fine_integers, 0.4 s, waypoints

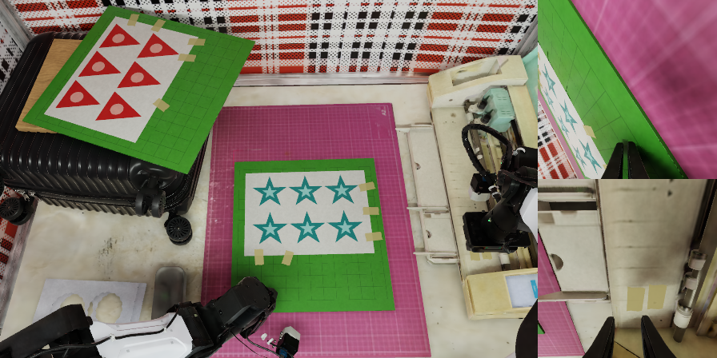R 290 -384 78, -1 0 -100, 0 -100 0, 27. L 206 19 19, 46 -47 -75, -53 53 -66, 3. Camera 9 -13 902, 46 4 -89, 1 -100 -4
29002,-38433,7773,31376,59,-185,2652,20559,1920,1854,-10311,25111,-9494,333

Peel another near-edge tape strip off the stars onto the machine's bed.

28545,-25685,8685,31292,-1923,-207,3883,20349,2320,1372,-10336,25309,-9056,288
